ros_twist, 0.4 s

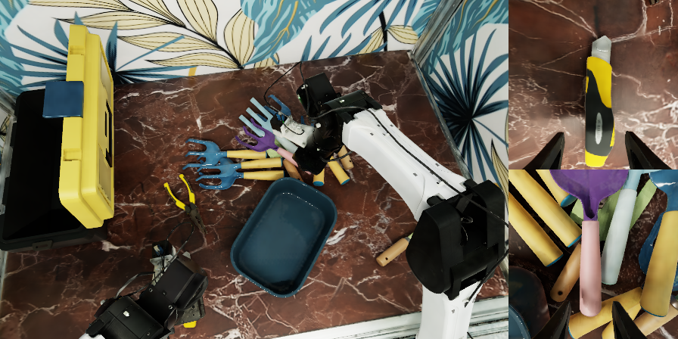R 444 -174 67, 12 11 -99, 72 -69 2, 41. L 193 141 47, 21 -7 -97, 5 -99 9, 57. Camera 145 1 757, 39 -6 -92, -16 -99 0

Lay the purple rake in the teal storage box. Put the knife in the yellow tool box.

right_twist: {linear: {x: -0.002, y: -0.001, z: -0.033}, angular: {x: -0.01, y: 0.05, z: 0.01}}
right_gripper: {position: 0.041}
left_twist: {linear: {x: -0.001, y: 0.000, z: -0.044}, angular: {x: 0.14, y: 0.15, z: -0.02}}
left_gripper: {position: 0.056}
